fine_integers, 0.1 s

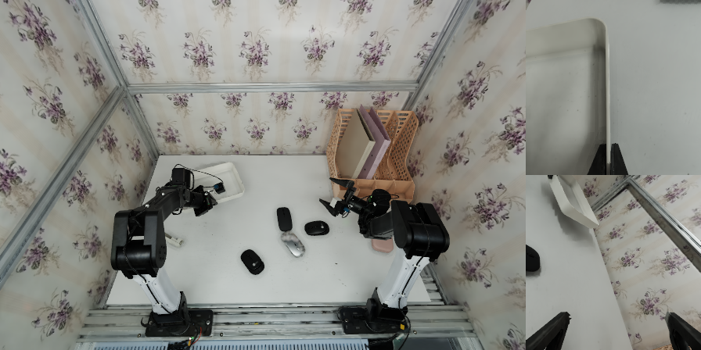R 414 -208 150, 59 81 -3, 47 -32 82, 90. L 405 233 90, 39 -51 -77, -91 -35 -23, 2. Camera -127 49 895, 64 -1 -77, -1 -100 0
41385,-20841,15025,12991,18193,21793,8974,40498,23278,8991,22391,-16659,9798,222

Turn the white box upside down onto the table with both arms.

41549,-19923,14662,11482,19219,21816,8977,39271,20466,11308,21773,-17035,10136,4
